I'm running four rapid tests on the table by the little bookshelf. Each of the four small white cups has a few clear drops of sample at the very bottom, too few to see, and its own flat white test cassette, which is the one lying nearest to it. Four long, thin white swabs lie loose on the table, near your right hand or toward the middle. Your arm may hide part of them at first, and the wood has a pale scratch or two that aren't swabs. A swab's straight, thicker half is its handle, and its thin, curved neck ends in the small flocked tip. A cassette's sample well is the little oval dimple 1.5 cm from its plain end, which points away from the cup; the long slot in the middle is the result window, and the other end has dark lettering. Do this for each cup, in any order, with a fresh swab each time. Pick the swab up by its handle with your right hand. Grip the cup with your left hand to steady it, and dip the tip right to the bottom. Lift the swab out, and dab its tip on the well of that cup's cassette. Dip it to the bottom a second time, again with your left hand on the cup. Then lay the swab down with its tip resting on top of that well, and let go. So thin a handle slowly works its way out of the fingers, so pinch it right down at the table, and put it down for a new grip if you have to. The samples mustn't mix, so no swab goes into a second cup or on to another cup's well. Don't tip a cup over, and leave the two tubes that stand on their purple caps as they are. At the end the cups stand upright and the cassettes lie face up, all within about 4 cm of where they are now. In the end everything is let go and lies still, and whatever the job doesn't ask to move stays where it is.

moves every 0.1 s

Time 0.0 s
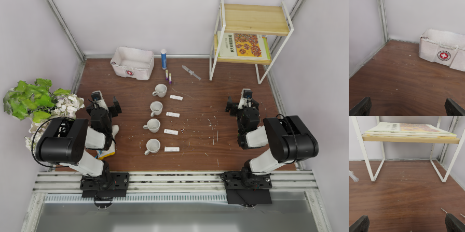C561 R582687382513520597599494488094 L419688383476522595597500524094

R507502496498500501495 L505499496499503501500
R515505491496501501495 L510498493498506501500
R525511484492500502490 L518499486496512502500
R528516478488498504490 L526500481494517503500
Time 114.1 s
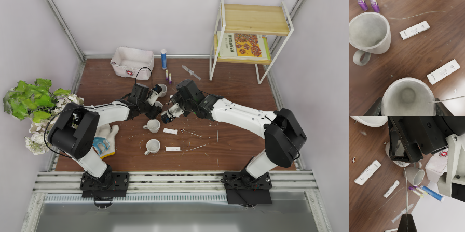C561 R504677372457570557446429546001 L481702379542578547574501433062

R530461502507508513500
R533482502505507508500
R531492503504507507500
R523494504503506506500
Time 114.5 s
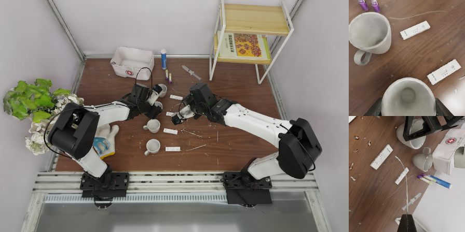C561 R516680369462571559449431551001 L481702380541578548575501433062

R514489507504504507500
R507485509505503508500
R504484509506503508500
R501482509507502508500
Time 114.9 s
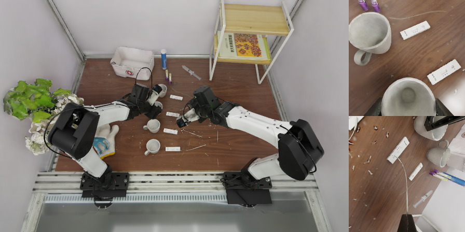C561 R522686367467576556448435556001 L481702380541578548575501433062

R499478510508502509500
R496472513509502510500
R494472514509502510500
R491472515509501510500
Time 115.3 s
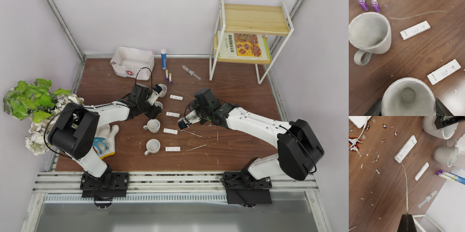C561 R524688367468577555448437558001 L481702380541578548575501433062

R491475515508501509500
R491478515507502508500
R491480515507502508500
R491479515507502508500
R491477515507502509500
R491475515508502509500
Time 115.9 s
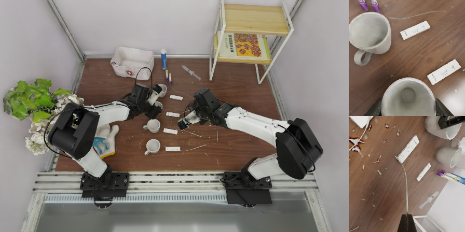C561 R524689367469578554447438558001 L481702380541578548575501433062

R491475515508502509500
R491475515508502509500
R491475515508502509500
R491476515508501509500
R491477512507501508500
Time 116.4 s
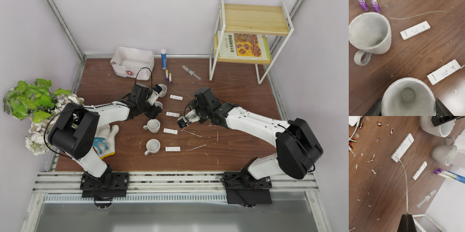C561 R523688369467575557450435557001 L481702380541578548575501433062

R492480509506500506500
R494484505504500504500
R496490503502499503500
R498495500
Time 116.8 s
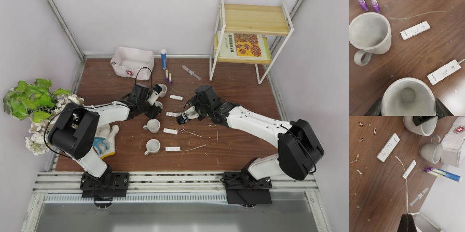C561 R521683371464571560453430554001 L481702380541578548575501433062

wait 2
R501501499
R501502499
R502502499
R502502499
R501502499
R501502499
R501502499
R501502499
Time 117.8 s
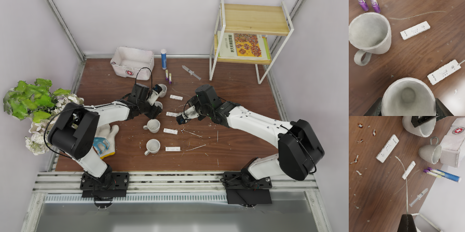C561 R521683371463571560454430554001 L481702380541578548575501433062

R501502499
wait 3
R501506501499501498500
R502510503498501497500
R502511503498501497500
R502514503497501497500
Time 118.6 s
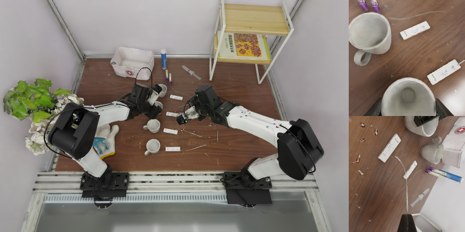C561 R522684371464572559453431555001 L481702380541578548574501433062

R501515502497501497500
R501516502497501497500
R501514501497500497500
R501514501497500497500
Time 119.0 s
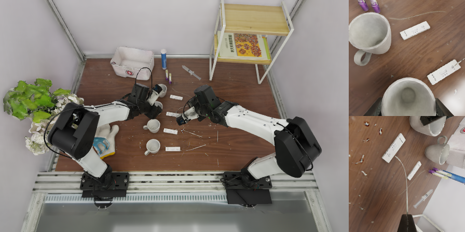C561 R522687371465574558452433557001 L481702380541578548574501433062

R501515501497500497500
R500515501497500497500
R500512500498500497500
R500509501
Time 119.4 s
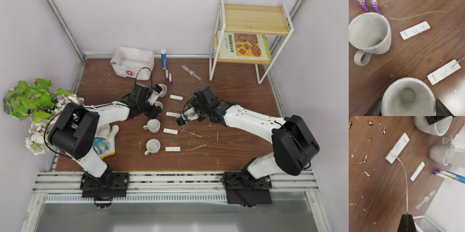C561 R522689371466575557451435558001 L481702380541578548574501433062

R500507501
R500507501
R500507501
R500506501
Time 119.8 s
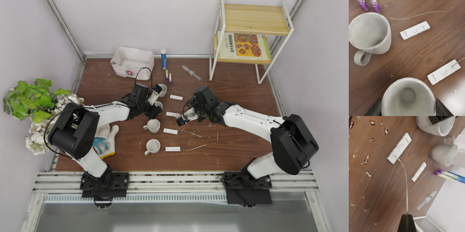C561 R522690371467576556451435559001 L481702380541578548574501433062

R500503501
R500503500
R501502500
R501502500
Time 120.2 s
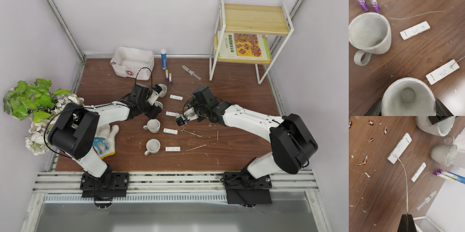C561 R522690371467576556451435558001 L481702380541578548574501433062

R502502500
R501502499
R501502499
R501502499
R502502499
R501502499
R501495499501500501500
R501488500502500502500
R501478499505500504500
R499469498508500506500
R493454494511498509500
R488446491513497511500
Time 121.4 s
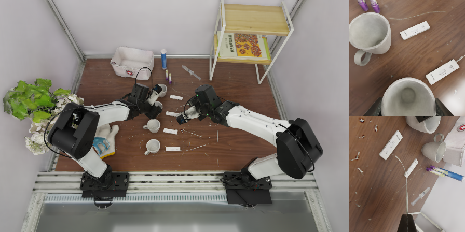C561 R522683371465571561453430554001 L481702380541578548574501433062

R479443489512495511500
R471441489511493511500
R468453499508494509500
R468465507505495507500
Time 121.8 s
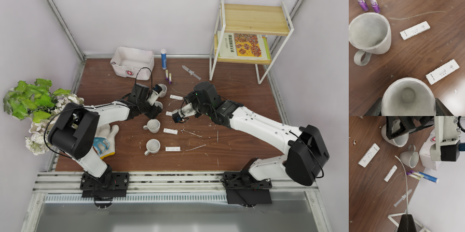C561 R514669370456562565456422544001 L481702380541578548574501433062

R471486511502497504500
R473502510499497501500
R476506507499497501500
R478498506500497503500
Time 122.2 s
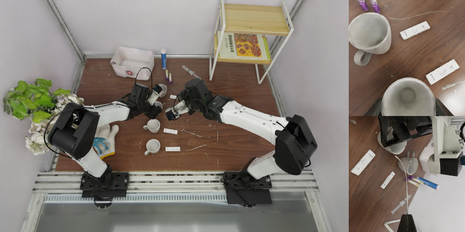C561 R508673373456565562452425546001 L481702380541578548574501433062

R479491506502498504500
R483487504503498505500
R484488503502498505500
R485490502502498504500
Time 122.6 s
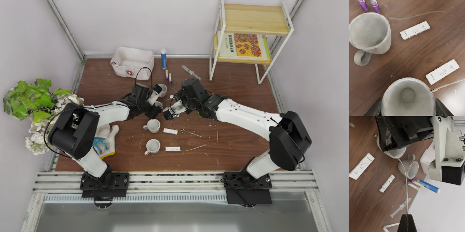C561 R505674374456566561451426546001 L481702380541578548574501433062

R483490502502498504500
R483492501502498504500
R484492501502498504500
R486490502502498504500
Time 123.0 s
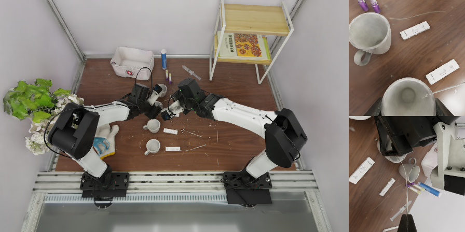C561 R503676374456568559450427546001 L481702380541578548574501433062

R488488502502499505500
R489486501503499505500
R490486500503499505500
R490486500503499505500
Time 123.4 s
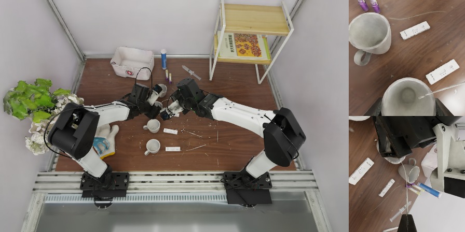C561 R502676375456568559449427546001 L481702380541578548574501433062

R491487500502499505500
R492487501502499505500
R494490501502500504500
R497493501501500503500
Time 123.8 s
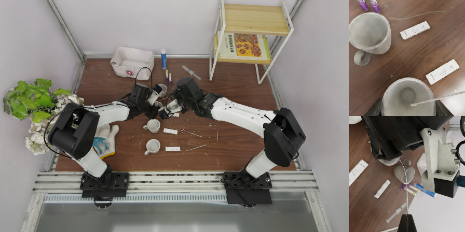C561 R500674375454565561451425544001 L481702380541578548574501433062

R498496499
R500497500
R500498500
R500498500
R500498499
R500498499
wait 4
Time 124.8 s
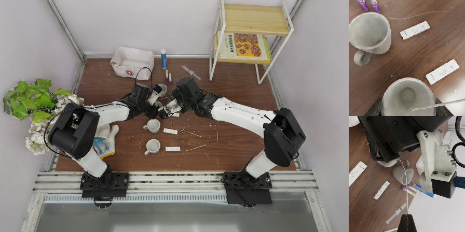C561 R500673375454565560452424544001 L481702380541578548574501433062

R501498500
R500506501500499498500
R499514503499498495500
R495524504499496490500
R492532505499494487500
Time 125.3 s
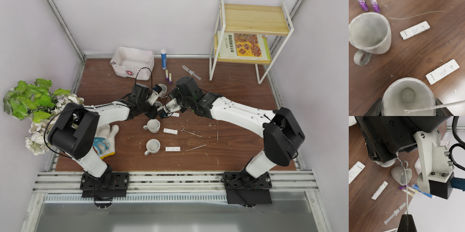C561 R499674376453565560451424543001 L481702380541578548574501433062

R493536504499493486500
R495537501499493485500
R496531500499494487500
R495527501500495488500
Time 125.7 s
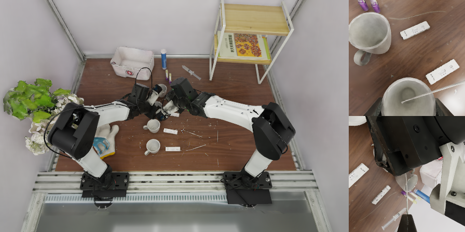C561 R496680377455569558442429540001 L481702380541578548574501433062

R498527500499496489500
R500525500499497490500
R501525500499497490500
R500525500499497490500
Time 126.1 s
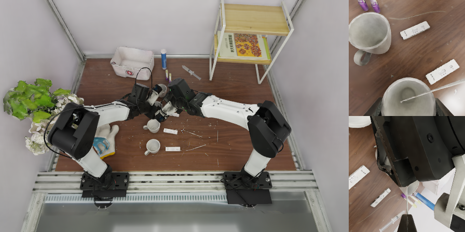C561 R495682378456570556438431538001 L481702380541578548574501433062

R499526499499497490500
R500526499499497490500
R502523499498497491500
R503520500499498492500
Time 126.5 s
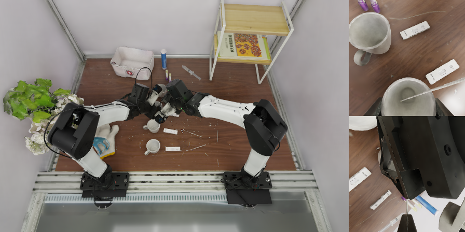C561 R493684378457571556435433536001 L481702380541578548574501433062

R503518499499499493500
R504519499498500493500
R504519499498500493500
R504519499498499493500
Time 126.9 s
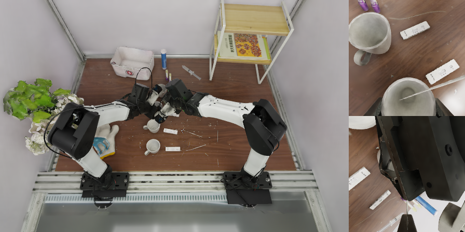C561 R493685378458572555434434536001 L481702380541578548574501433062

R504517498498499494500
R504512497499500496500
R503506498
R502503498
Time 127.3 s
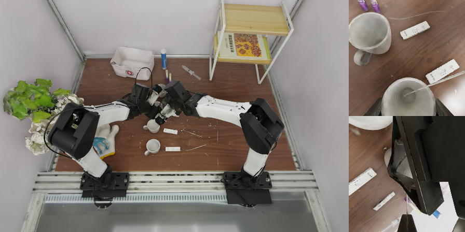C561 R494688378460574555432436536001 L481702380541578548574501433062

R502504499
R502503499
R502504499
R502503499
R501503499
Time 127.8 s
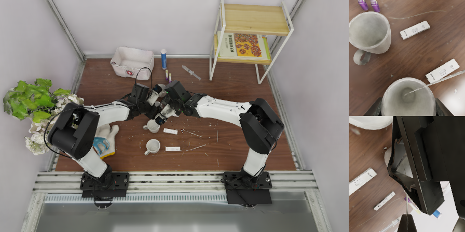C561 R494688378460573555432436536001 L481702380541578547574501433062

R502503499
R502503499
R502503498
R502503498
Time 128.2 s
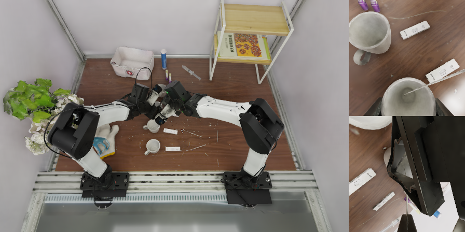C561 R494688378460573555432436536001 L481702380541578547574501433062

R502502498
R505496497498501501500
R507489497498503504500
R513476494498507510500
R518463493498510515500
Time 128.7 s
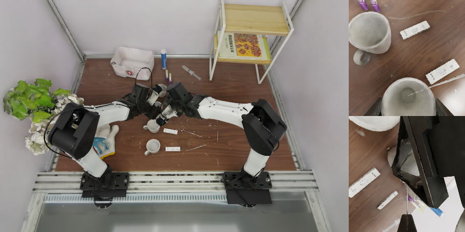C561 R496688376460573555434435539001 L481702379541578547574501433062

R518449494500511519500
R517440498502511521500
R516448501501510522500
R516459502498508523500
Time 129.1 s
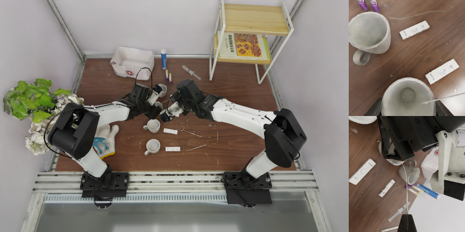C561 R503676373456567559449427545001 L481702379542578547574501433062

R516476503493508524500
R513483506491508526500 L499499501
R508483506490508529500 L500499500
R504480506491507532500
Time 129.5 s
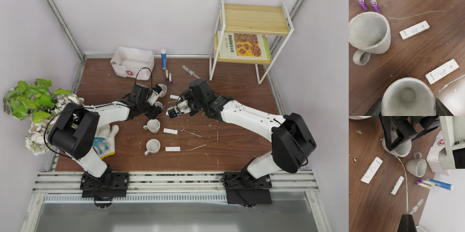C561 R511679373451568555467427560001 L481702379542578547574501433062

R502480506492507533500
R502480506492508533500
R502482507492508533500
R503482507493508532500
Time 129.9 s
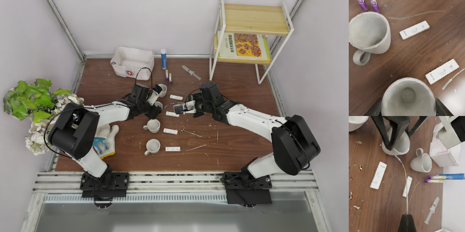C561 R516684373443564552491432573001 L481702379542578547574501433062

R503484507494508532500
R503484506494508532500
R502485506495508532500
R502485506495508532500
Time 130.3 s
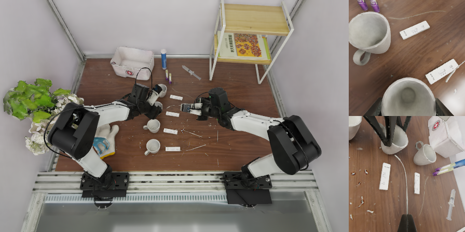C561 R521690371436557552514443581001 L481702379541578547574501433062

R502486506495508531500
R503489506495508530500
R503489505495507529500
R503488504496507528500
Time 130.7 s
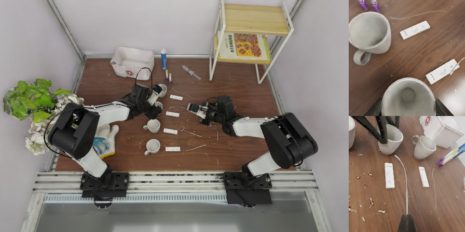C561 R525696369431550552535459584001 L481702380541578547574501433062

R503485503497507527500
R504485503497506526500
R506488501496507524500
R506491501496507522500
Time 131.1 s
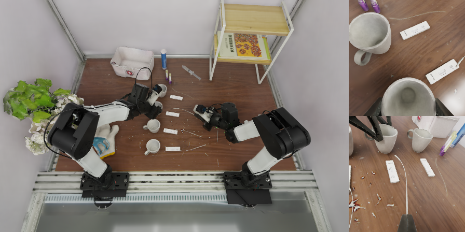C561 R529702366428544554549477584001 L481702380541578548574501433062

R502487503499504517500
R500486505500503514500
R499485507502502512500
R499490505501502510500
